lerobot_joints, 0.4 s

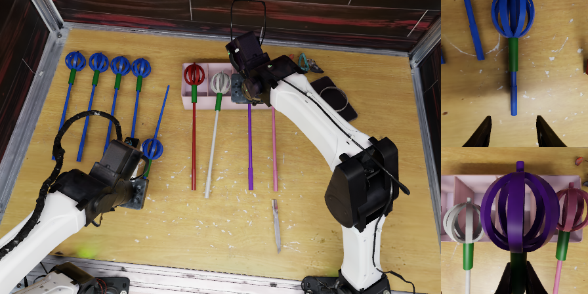R joints 29 122 110 -52 14 26, 467 -80 136, 49 1 -87, 1 -100 -1, 15. L joints -28 69 43 -45 -6 -16, 227 200 80, 32 -7 -94, -20 -98 0, 49. Camera 1 6 846, 40 -2 -92, 0 -100 2
{"right_j1.pos": 29.3, "right_j2.pos": 122.3, "right_j3.pos": 110.5, "right_j4.pos": -51.9, "right_j5.pos": 13.5, "right_j6.pos": 26.3, "right_grip.pos": 16, "left_j1.pos": -28.3, "left_j2.pos": 69.1, "left_j3.pos": 42.7, "left_j4.pos": -45.0, "left_j5.pos": -6.1, "left_j6.pos": -16.3, "left_grip.pos": 52}

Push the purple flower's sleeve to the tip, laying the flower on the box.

{"right_j1.pos": 29.4, "right_j2.pos": 122.4, "right_j3.pos": 109.8, "right_j4.pos": -52.2, "right_j5.pos": 13.8, "right_j6.pos": 26.6, "right_grip.pos": 14, "left_j1.pos": -28.3, "left_j2.pos": 69.1, "left_j3.pos": 42.7, "left_j4.pos": -45.0, "left_j5.pos": -6.1, "left_j6.pos": -16.3, "left_grip.pos": 53}
